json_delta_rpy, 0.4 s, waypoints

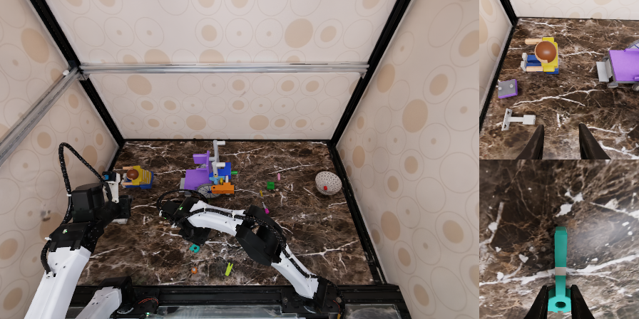R 200 94 27, 1 0 -100, -40 -92 -1, 24. L 270 326 213, 76 4 -65, 5 -100 1, 35. Camera -109 -58 888, 64 -1 -77, 0 -100 1

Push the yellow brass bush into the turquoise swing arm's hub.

{"right": {"position": {"x": 0.9, "y": -1.5, "z": -11.1}, "rotation": {"roll": 0.0, "pitch": 0.2, "yaw": 0.0}, "grip": 0.24}, "left": {"position": {"x": 0.0, "y": -0.3, "z": -0.2}, "rotation": {"roll": 0.0, "pitch": 0.0, "yaw": -0.1}, "grip": 0.36}}
